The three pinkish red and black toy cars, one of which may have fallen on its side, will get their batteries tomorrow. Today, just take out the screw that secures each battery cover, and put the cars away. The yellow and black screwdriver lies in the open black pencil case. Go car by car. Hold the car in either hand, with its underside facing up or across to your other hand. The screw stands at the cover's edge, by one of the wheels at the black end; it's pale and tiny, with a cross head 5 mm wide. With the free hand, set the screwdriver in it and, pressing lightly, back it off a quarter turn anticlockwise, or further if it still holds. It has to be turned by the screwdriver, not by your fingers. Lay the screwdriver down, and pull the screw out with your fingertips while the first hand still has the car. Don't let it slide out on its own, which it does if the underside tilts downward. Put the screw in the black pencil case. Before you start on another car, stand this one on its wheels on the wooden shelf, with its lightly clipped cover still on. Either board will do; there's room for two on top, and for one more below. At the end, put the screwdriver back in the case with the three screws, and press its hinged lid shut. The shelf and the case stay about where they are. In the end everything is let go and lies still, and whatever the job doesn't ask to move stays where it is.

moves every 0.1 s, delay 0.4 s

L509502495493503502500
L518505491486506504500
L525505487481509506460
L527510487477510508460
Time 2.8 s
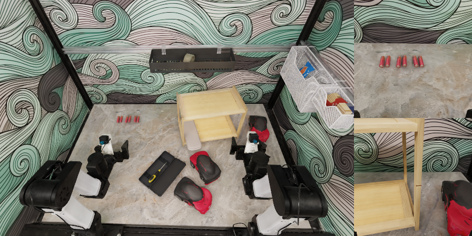C548 R574681373505510599600498495094 L425686374507516598600495494095

L526520486472510509460
L526527482469510510463
L525528480468509510471
L524524478469509510489
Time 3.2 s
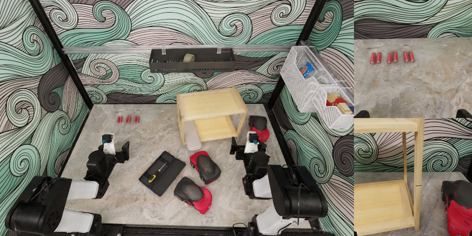C548 R574681373505510599600498495094 L432683371514526596599497486057

L523519478471509510500
L522516478472509510500
L522514478473509510500
L521516478473509510500
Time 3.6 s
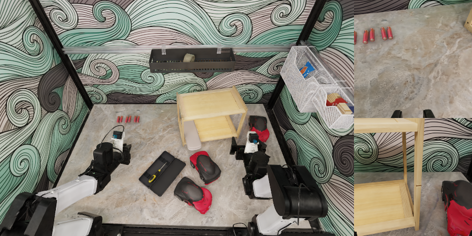C548 R574681373505510599600498495094 L440687368521549585597499476020

L521516476473509510500
L521514476473509510500
L522511476473509509500
L522509476473509509500
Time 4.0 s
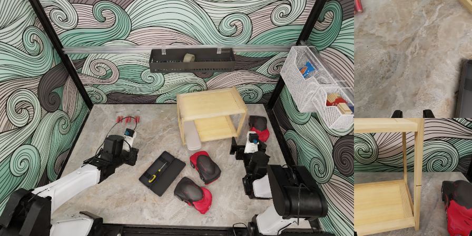C548 R574681373505510599600498495094 L450691362525572565593499464020

L522509474473509508500
L523509473473509508500
L514507477480506506500
L512506478481505505500
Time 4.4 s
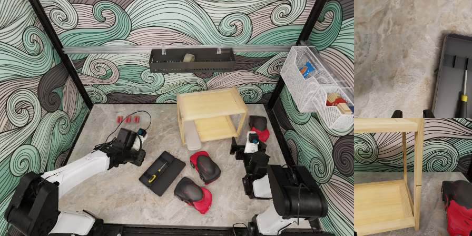C548 R574681373505510599600498495094 L458694358523587543589499455020

L510504479482505505500
L514503482482505505500
L511501486486504503500
L507501485487503503500
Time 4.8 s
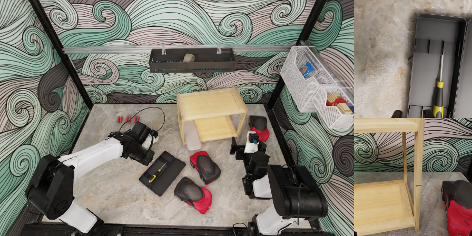C548 R574681373505510599600498495094 L464696353519595523585495448020

L505500485488503503500
L507500487489503503500
L509500487489503503500
L508501487489503503500
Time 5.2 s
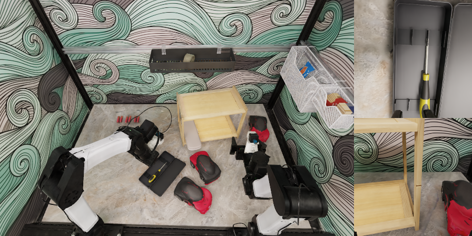C548 R574681373505510599600498495094 L468697351517598510583491445020

L508500488489503503500
L505500489491503502500
L503499491493502502500
L500498492495501501500
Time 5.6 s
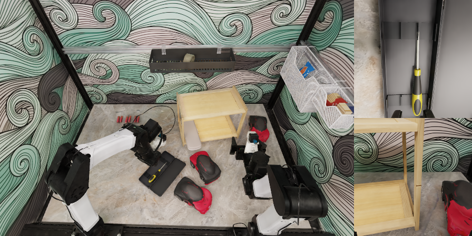C548 R574681373505510599600498495094 L471697349515599501582489444020

L501498493496501501500
L501498494496501501500
L501498494497501501500
L501499495497501501500
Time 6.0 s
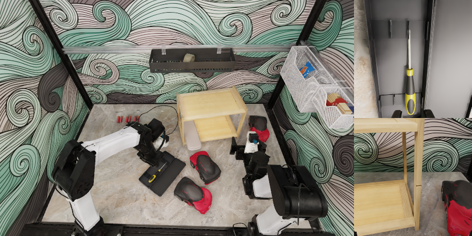C548 R574681373505510599600498495094 L472698348514599497581487443020

L500500496
hold
hold
hold
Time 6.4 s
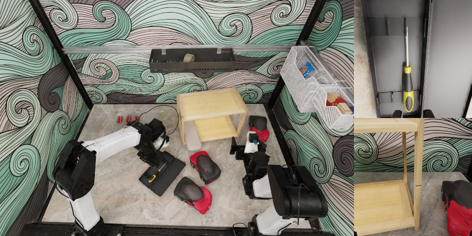C548 R574681373505510599600498495094 L472697347513599495581486443020

hold
hold
L500504501
L499509500
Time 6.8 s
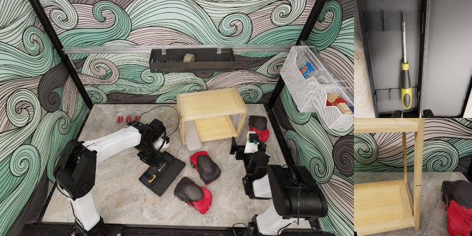C548 R574681373505510599600498495094 L472697346512599493581486443020

L499519499
L498528498
L497526497
L498525499
L500521501
L499521501
L498519500
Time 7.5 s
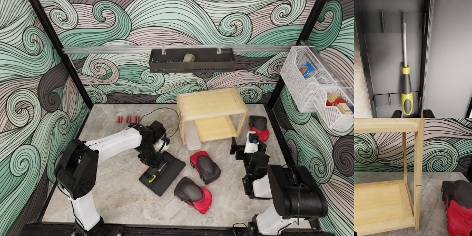C548 R574681373505510599600498495094 L472703345512599492581486443020

L498517499
L498515499
L498515498
L497516498
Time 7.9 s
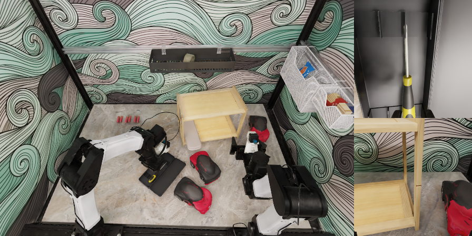C548 R574681373505510599600498495094 L472707346512599493581486443020

L497516498
L497515497
L497511497
L497508497
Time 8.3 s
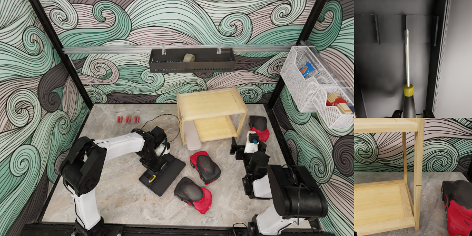C548 R574681373505510599600498495094 L472710346513599494581486443020

L496506497
L496506497
L496506496
L496505497
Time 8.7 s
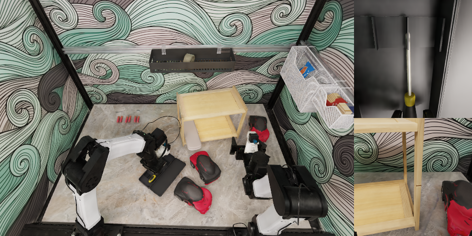C548 R574681373505510599600498495094 L472712346513599494581486443020

L498503499
hold
hold
hold
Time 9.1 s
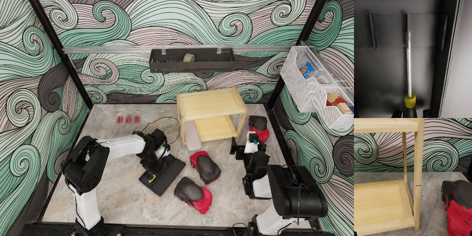C548 R574681373505510599600498495094 L472714345513599493581486443020

hold
hold
L499500500500500500480
L499500500500500500480
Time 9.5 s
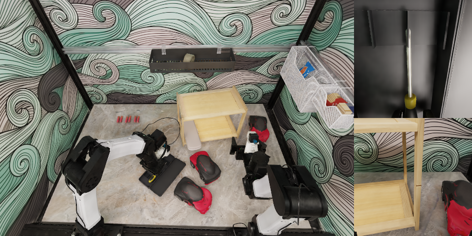C548 R574681373505510599600498495094 L472714345513599493581486443020

L499500500500500500490
L500500499500500500489
L500500499500500500489
L499481500
L498462501500502500490
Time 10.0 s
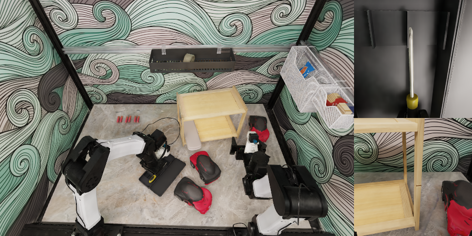C548 R574681373505510599600498495094 L472714345513599493581486442012

L490457511501504500490
L483454523502506498490
L477462527502506498490
L471475528501507499490
L471486527500509500490
L472494527499510500490
L473506527499510500490
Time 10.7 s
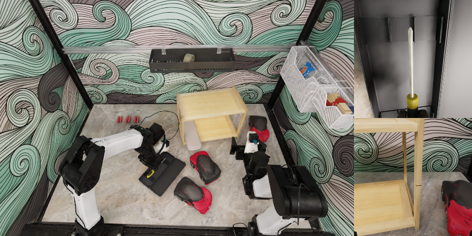C548 R574681373505510599600498495094 L468704351512599493579486440012

L476511524499510500490
L481512521500509500490
L486508520501508499490
L493507516503506499490
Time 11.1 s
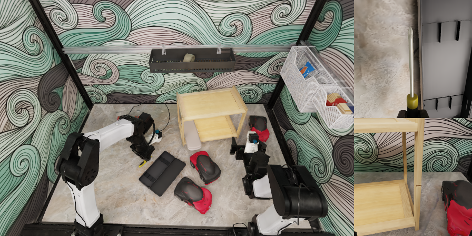C548 R574681373505510599600498495094 L458703360512599492575486435012

L497507513503505499490
L500507510503503499490
L500508507502502499490
L499508505
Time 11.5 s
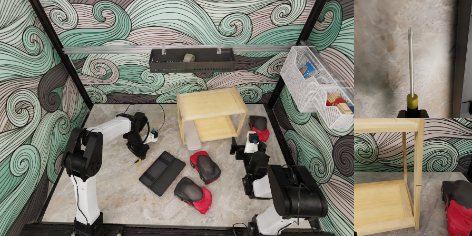C548 R574681373505510599600498495094 L453709364511599489570484431012

L499509503
L498510502501501500490
L498510502
L498507502
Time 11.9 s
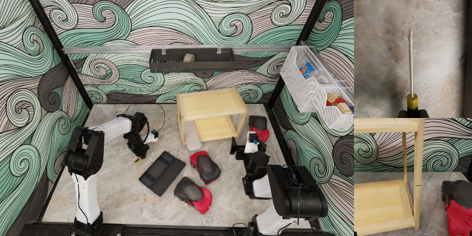C548 R574681373505510599600498495094 L453711366512599491568485428012

L498504503
L498502503
L498501502
L498501501
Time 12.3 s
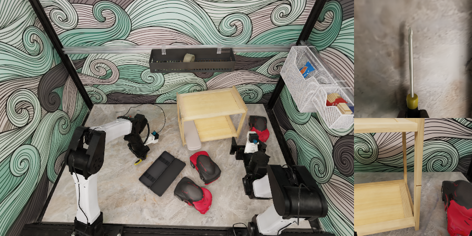C548 R574681373505510599600498495094 L453714366512599491567485427012

L498501501
L498501501
L498500501
hold
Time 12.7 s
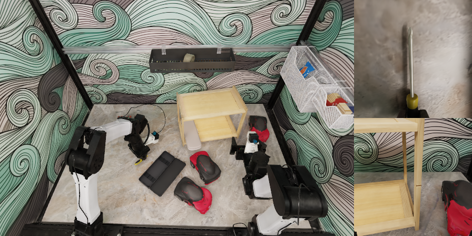C548 R574681373505510599600498495094 L453714366512599491567486427012

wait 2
R509501505496501500500 L499499501500500500526
R517502510493501501500 L499499501500500500526
R524501515490502501500 L498487502500500500520
R525499518490501502500 L498475502
R522502517488500502500 L498460503499493500500
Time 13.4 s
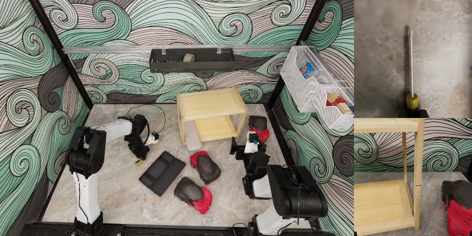C548 R574681373505511599600498495094 L453715366512599491567486427016

R521507516486499502500 L497450504499485501500
R512506510489498501500 L497459501499486500500
R512505510489498501500 L496466495505490495500
R514506512489498501500 L495473489511494491500
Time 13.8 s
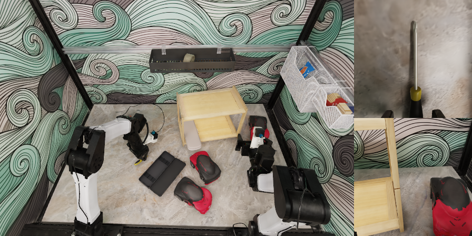C548 R583681378510519598599499490094 L452711367511599490568485428036

R520503517488500501500 L495475487517497487500
R522503520487500501500 L499474493522499483500
R520508520485500502500 L502476500525500481500
R519512519484500503500 L503478503526502481500
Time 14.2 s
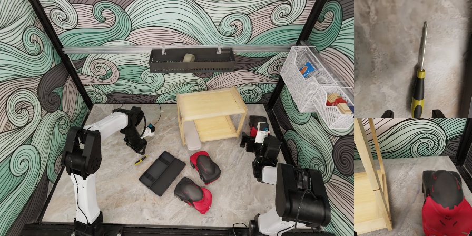C548 R589683382510530595599500490094 L449703367513599493575486435036

R518513519484500503500 L503482503527503481500
R516513519484500503500 L503485502528504481500
R515512520484500502500 L504489503528505481500
R514512521484500502500 L505492505529505481500
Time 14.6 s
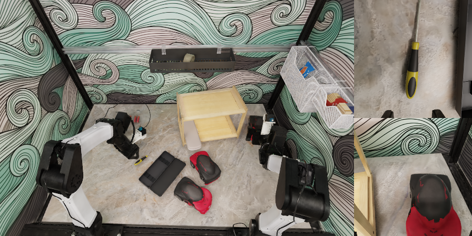C548 R597681389512540591599500487094 L445699360525596509575487436036

R513513522484501502500 L506493508530505480500
R512515521484502502500 L507493510531506481500
R508514512487502502500 L509486513526506485500
R506514509488501502500 L510483515526506487500
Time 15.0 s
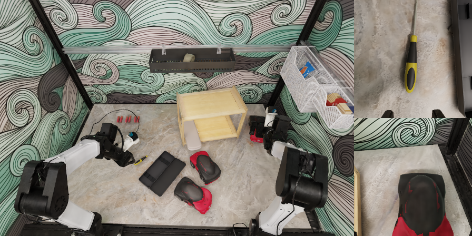C548 R602683398512551585599500487094 L441701356539588527574488434036

R504513508489501501500 L509481515525506487500
R505510512491501501500 L507485510524505488500
R504508510492501500500 L507485509520505490500
R503507507493501500500 L508483509520505491500
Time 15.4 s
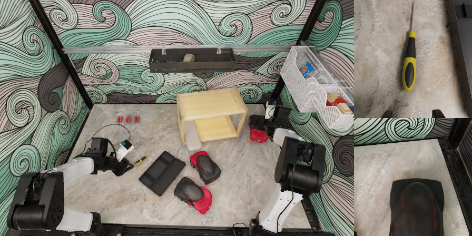C548 R605685404511561579599501486094 L441705354550577540572489432036

R502507507494501500500 L507483509519505491500
R501506508494501500500 L505487506517504492500
R500506509494500500500 L505490505516504492500
R500505509494500501500 L506489504516504492500
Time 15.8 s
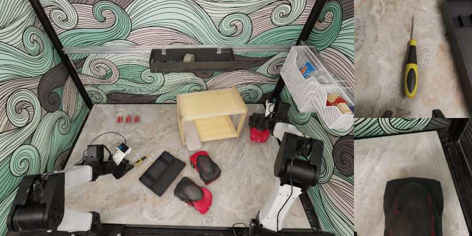C548 R607688407511566574599501484094 L440706355556566550571492430036

R499505507495500501500 L506488504515504493500
R498504504496500500500 L506485505513504494500
R497504501 L506483507511504496500
R497503501 L506485506509504497500
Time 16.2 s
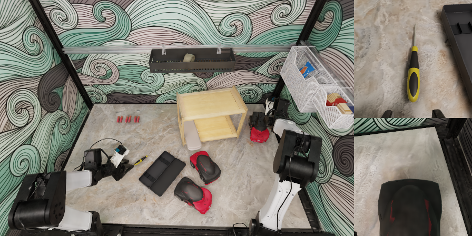C548 R608689410512569571599500483094 L440707354559559555571494430036

R498502502 L506487504507503497500
R498501503 L506488503506503497500
R498500503 L505491502505503497500
R499500502 L504494500503502498500
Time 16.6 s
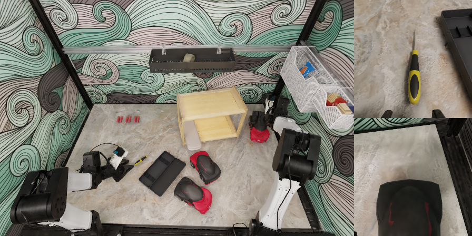C548 R608689410512571570599500483094 L440706355561554558570497429036

L502497499
hold
hold
hold
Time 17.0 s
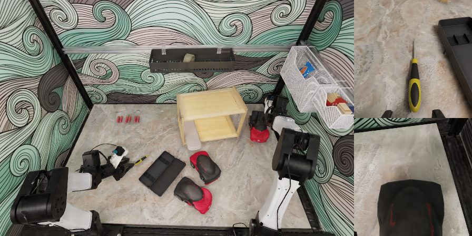C548 R608690411512571569599500483094 L441704356564550559568499427036

hold
hold
R501503506 L510504510
R502507512 L520509520
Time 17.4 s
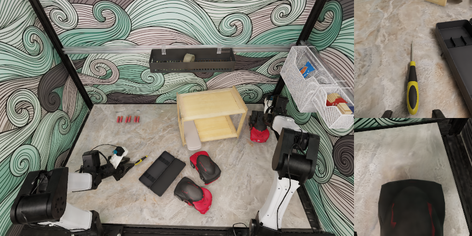C548 R608690411512572569599500483094 L441704356565549559568499426036

R502509514 L523511525
R500517509 L515519526502497502500
R499520504 L505519527505495502500
R498518502 L501519522505496502500
R498521501 L499509518505497502500
R498523499 L499499516506497502500
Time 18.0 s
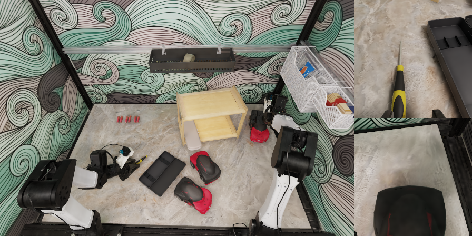C548 R609693414512572568599500483094 L448709358567551554565495424036

R498524499 L498499511503497502500
R498519499 L499500509502498502500
R498515500 L499502507
R498512500 L499502507
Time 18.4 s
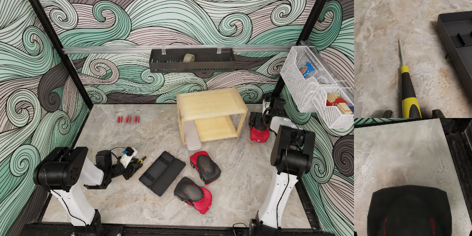C548 R609697415512572568599500483094 L449714361566550556567496426036

R498513499 L499502506
R498516498 L499501504
R499517497 L500501502
R499517497
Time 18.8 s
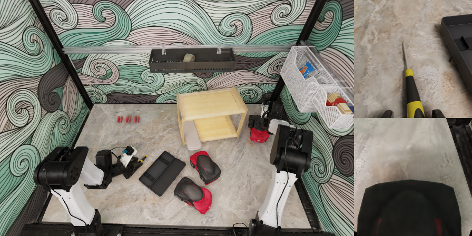C548 R609702415512572569599500483094 L449714362565549558568498426036

R499513497
R499509497
R499506497
R498506497
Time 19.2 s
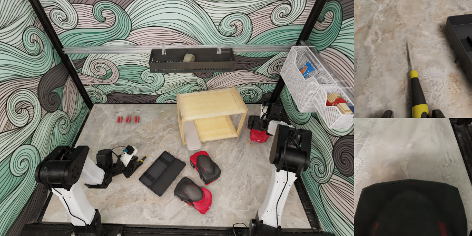C548 R608705415512572569599500483094 L448714363564550559568499427036

R498507496
R498506496
R499505497
hold
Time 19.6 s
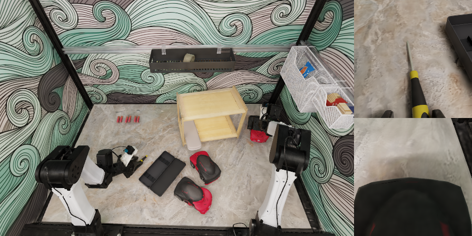C548 R609706415512571569599500483094 L448714363564550559568499427036

hold
hold
hold
hold
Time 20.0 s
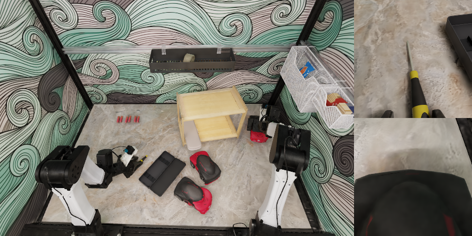C548 R608708414512572569599500483094 L448714363564550559568499427036

R499501499500500501477 L500500500500500500464
R499500499500500501477 L500500500500500500464
R501500499500500500485 L500499500500500500484
R502500499500500500485 L500499500500500500486
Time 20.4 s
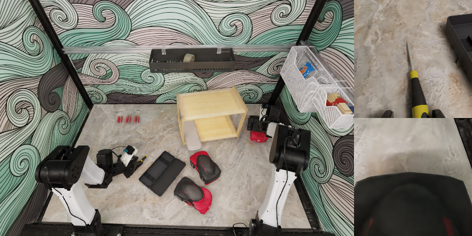C548 R608707415512571569599500483094 L448714363564550559568499427036

R501500499500500500485 L500500500500500500486
L500500500500500500486
R501479496 L500488500502501501490
R501458493 L500477499503501503490
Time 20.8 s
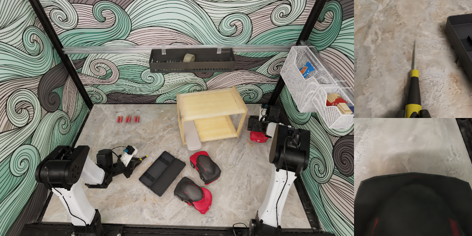C548 R608707415512571569599500484087 L448714363564550559568499427015

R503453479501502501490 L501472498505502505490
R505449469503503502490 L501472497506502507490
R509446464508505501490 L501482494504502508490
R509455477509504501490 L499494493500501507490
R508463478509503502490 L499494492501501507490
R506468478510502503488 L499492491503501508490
